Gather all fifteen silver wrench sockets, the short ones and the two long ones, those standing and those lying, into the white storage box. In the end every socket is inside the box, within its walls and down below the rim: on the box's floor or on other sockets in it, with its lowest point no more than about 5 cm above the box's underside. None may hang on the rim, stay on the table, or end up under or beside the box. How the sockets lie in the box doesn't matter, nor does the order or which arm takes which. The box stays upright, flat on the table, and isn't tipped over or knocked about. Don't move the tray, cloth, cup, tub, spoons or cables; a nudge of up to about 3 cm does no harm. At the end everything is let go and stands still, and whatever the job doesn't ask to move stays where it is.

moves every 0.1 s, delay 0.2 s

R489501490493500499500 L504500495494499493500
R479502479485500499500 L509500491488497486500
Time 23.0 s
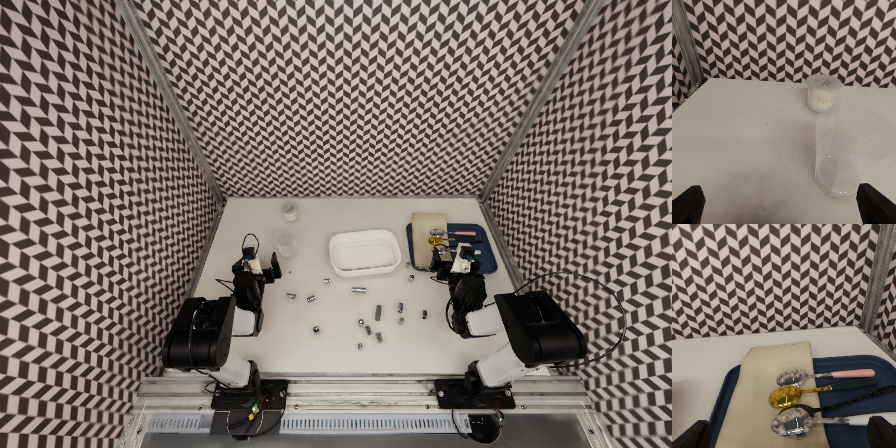C551 R590692374509508599600503491090 L433697375492518598600498509090

R462503461474499498488 L516499483478492475489
R455515448462501496488 L521501479470488466489
R453532440450502494472 L521514472461482461475
R455546433441503490478 L519531464453478460481
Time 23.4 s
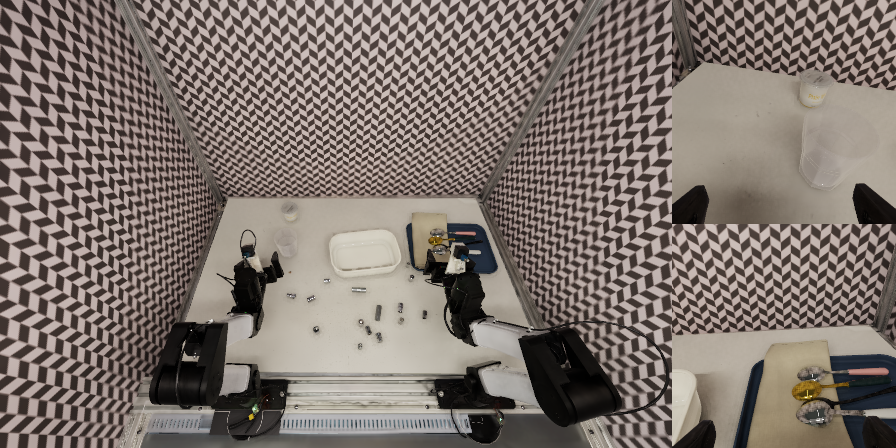C551 R579685368503514599600503497082 L437693372493527596598485511083

R454548422437503488467 L518543456448473462471
R453541412438502487478 L517541451447469464480
R454536407438502487488 L516537451449464468488
R457535405439501487500 L515533450450461472500
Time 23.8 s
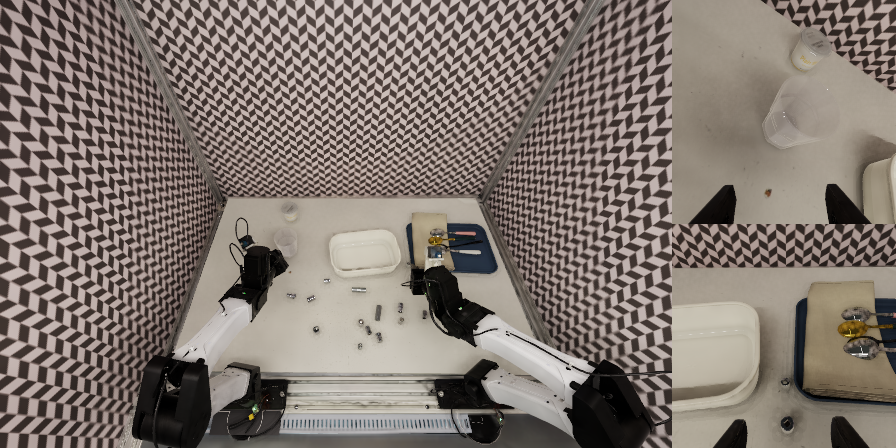C551 R559690356496551586600501504042 L447693368497560580583457536047

R464535406441501487500 L516533449451459476500
R469534411444501489500 L516531450452457479500
R478533423452501492500 L513529455456459484500
R479530434458500494500 L510527460460462489500
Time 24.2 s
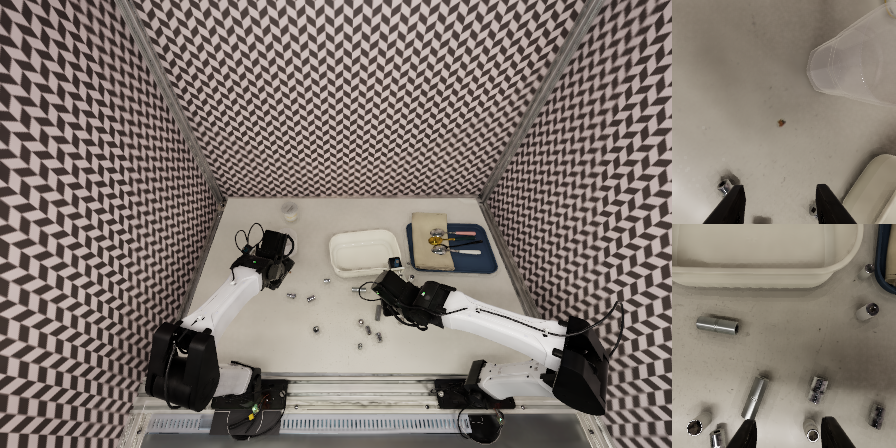C551 R537697333496588547599497514036 L453700359497590544551463578041

R487526451467500497500 L506520468469470493500
R491521466475500498500 L503513474476476496500
R498512478484500499500 L500505479484485498500
R501504486490501499500 L500500484489491499500
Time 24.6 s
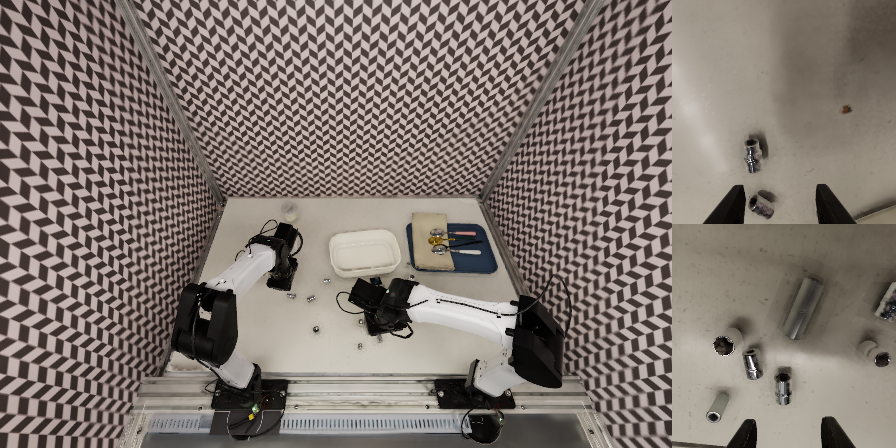C551 R529707317499599511599499517036 L457709353499599511519489598041

R503500492494501498500 L499498487492494499500
R504500494496500498500 L498498489494496500500
R505500495497500497500 L497499490494497500500
R505500496497500497500 L497499490494498501500
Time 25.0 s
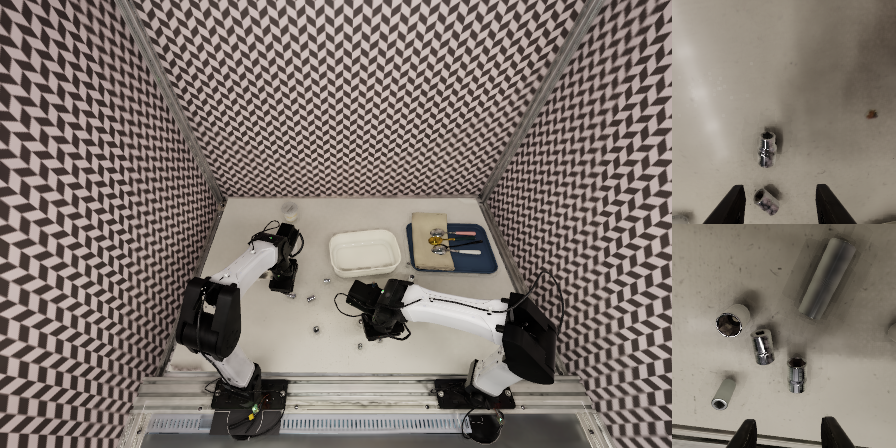C551 R527709314498600502599502517036 L458710351501600505511495599041

R505500497498501497500 L497499492495498501500
R503500498 L498500494496499501500
R502500499 L499500496
L499500498
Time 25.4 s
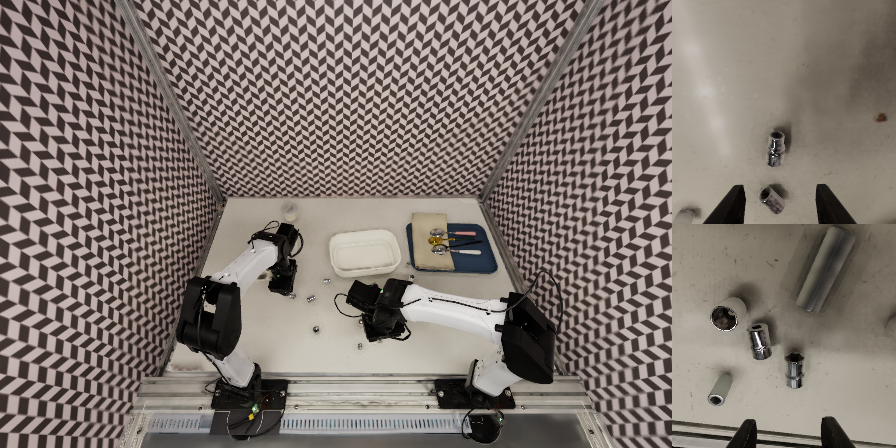C551 R528709313499600500599501517036 L457710349501600501509499600041

hold
hold
hold
hold
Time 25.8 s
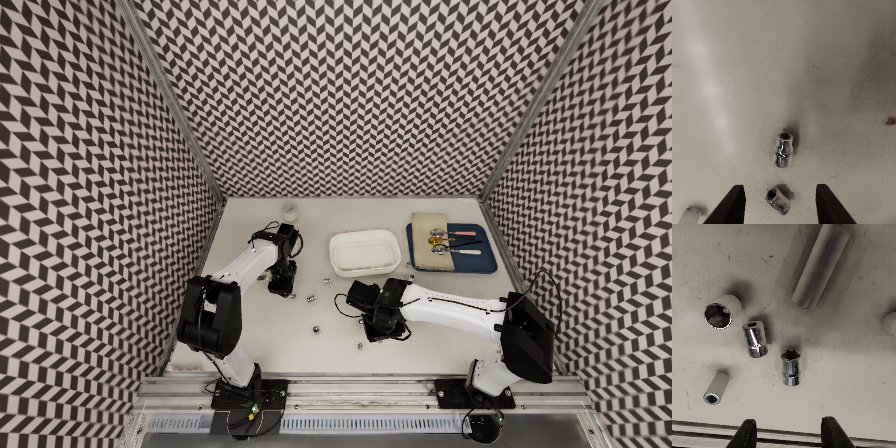C551 R529709313500600499599500516036 L457710348500600499508501600041

R500502500500499500507 L501503501501500500505
R501505500500499500507 L502506501501501500505
R501506500 L503507501
R501509500 L503510501
R502511500 L503512500
R503512499 L503512498
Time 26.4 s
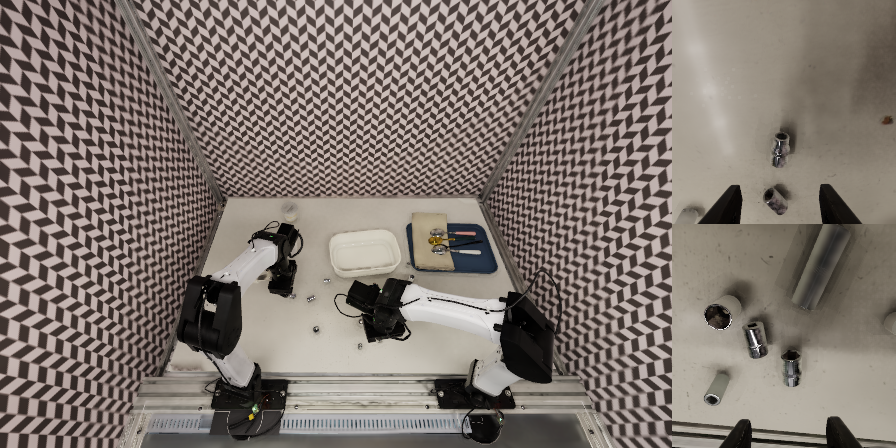C551 R528709313500600499599500516042 L457710349500600500508500600045

R503513499 L503513497500502500500
R503513499 L504513497
R503512499 L504512498
R503512499 L505513498
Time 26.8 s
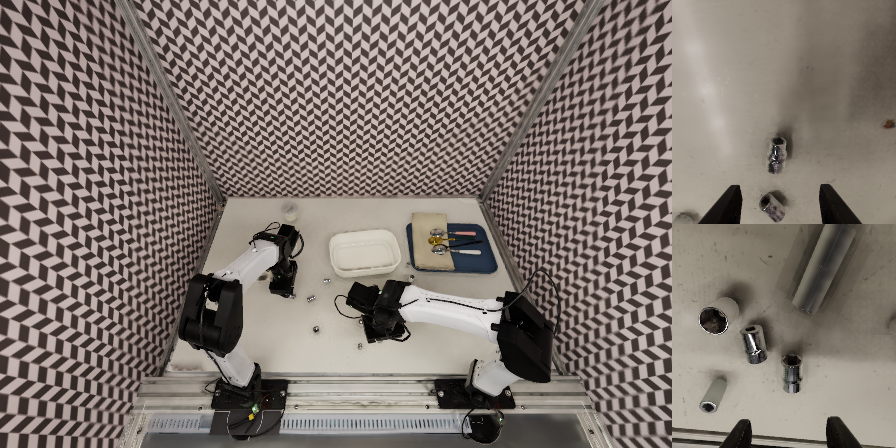C551 R528711313500600499599500516042 L457712350500600500508500600045

R503513500 L505513498
R503512500 L505513497
R503513500 L504513497
R502513500 L503513497
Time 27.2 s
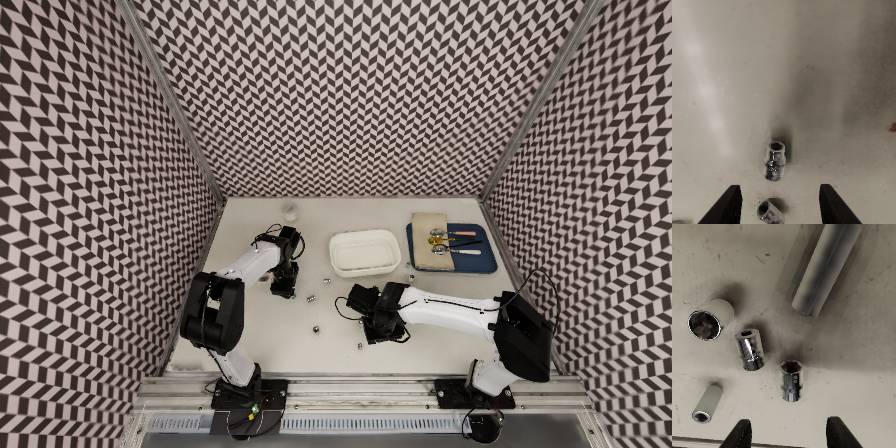C551 R529714312500600499599500516042 L458714350500600500509500600045

R502511500 L503512497
R503512500 L503513497
R502512500 L503514497
R503512500 L503512496
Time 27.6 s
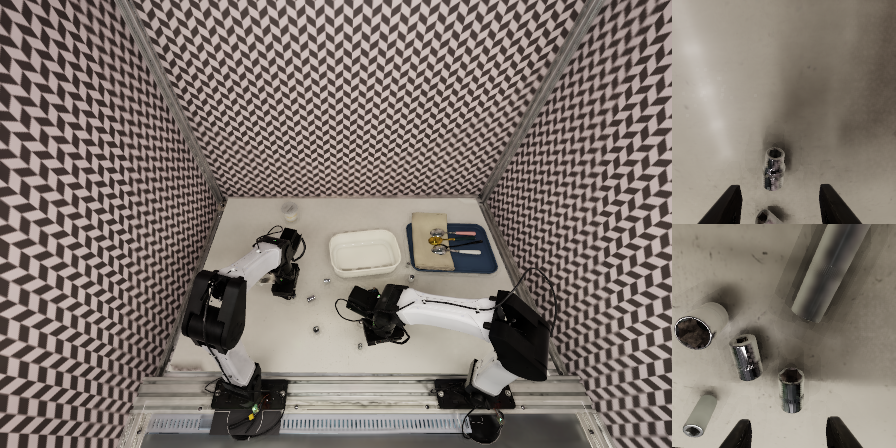C551 R529716312500600499599500516042 L458716350500600500509500600045

R503513500 L502513496
R503513500 L503513497
R503512500 L502512496
R503511500 L502512496
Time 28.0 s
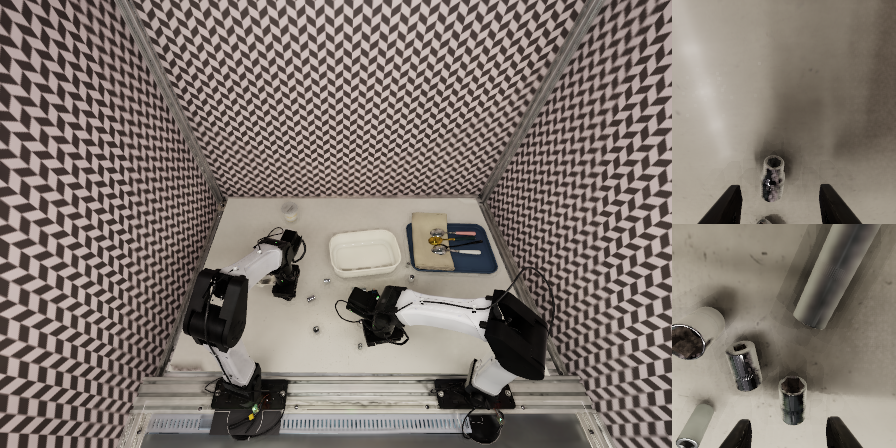C551 R529718312500600499599500516042 L458719350500600500509500600045

R503510500 L502511496
R503511500 L502512497
R503511499 L502512496
R503512499 L502512496
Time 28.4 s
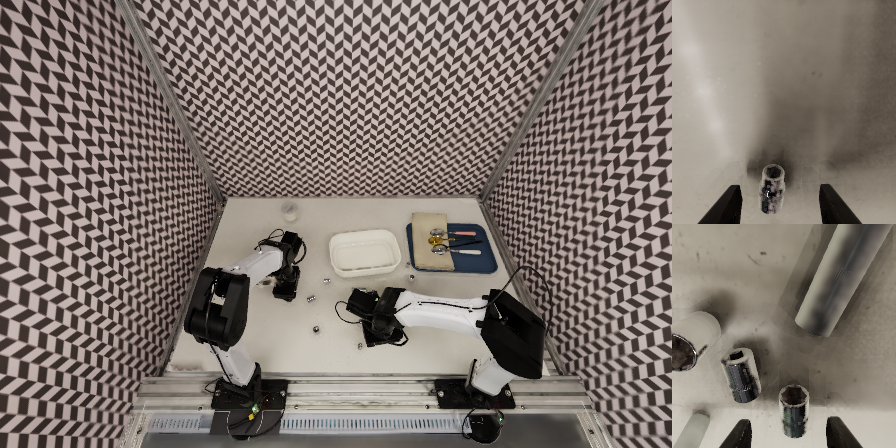C551 R529720312500600499599500516042 L458721350501600500509500600045

R504512500 L502512496
R503512499 L502512496
R503511500 L502512496
R503511500 L502512496
